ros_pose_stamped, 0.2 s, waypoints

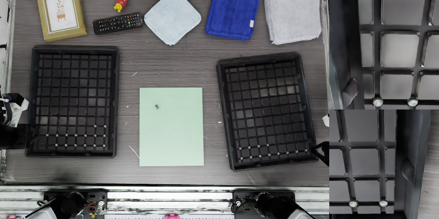R 179 -450 75, -1 0 -100, 11 -99 -1, 29. L 218 427 55, -2 -1 -100, 1 -100 1, 19. Camera 259 27 609, 7 -1 -100, 1 -100 1
right_pose: {position: {x: 0.1790, y: -0.4499, z: 0.0751}, orientation: {x: -0.998, y: -0.055, z: 0.007, w: 0.002}}
right_gripper: {position: 0.0291}
left_pose: {position: {x: 0.2185, y: 0.4271, z: 0.0549}, orientation: {x: 1.000, y: 0.004, z: -0.008, w: 0.004}}
left_gripper: {position: 0.0195}

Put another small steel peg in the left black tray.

right_pose: {position: {x: 0.1790, y: -0.4499, z: 0.0751}, orientation: {x: -0.998, y: -0.055, z: 0.008, w: 0.003}}
right_gripper: {position: 0.0299}
left_pose: {position: {x: 0.2281, y: 0.3691, z: 0.0691}, orientation: {x: 0.998, y: 0.065, z: -0.009, w: 0.005}}
left_gripper: {position: 0.0202}
